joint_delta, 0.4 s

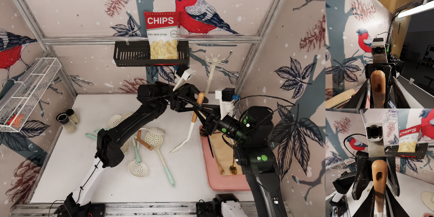R joints 4 47 64 -21 -44 10, 249 -176 435, 68 73 -4, 70 -67 -23, 20. L joints -45 142 146 59 76 -73, 247 -181 461, -61 -77 21, -75 64 19, 45. Camera -113 -56 874, 64 0 -77, -1 -100 0

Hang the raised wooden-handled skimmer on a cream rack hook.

R471489500494465496480 L518515517546497436501
